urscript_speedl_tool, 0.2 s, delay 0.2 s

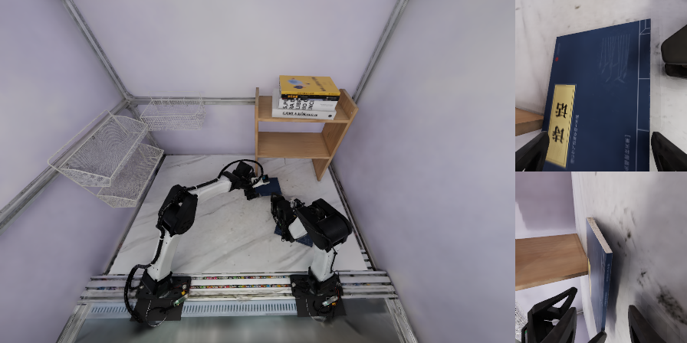R 94 756 440, -21 35 91, 8 94 -35, 46. L 6 748 495, 55 78 30, 19 23 -95, 91. Camera 795, 1 77 63, 100 -1 0

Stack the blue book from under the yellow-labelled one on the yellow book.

speedl(in_tool([0.001, -0.051, 0.058, 0.09, 0.01, 0.03]), a=5) # right
rq_move(129) # right
speedl(in_tool([0.000, -0.001, -0.002, 0.00, 0.00, 0.00]), a=5) # left
rq_move(6) # left
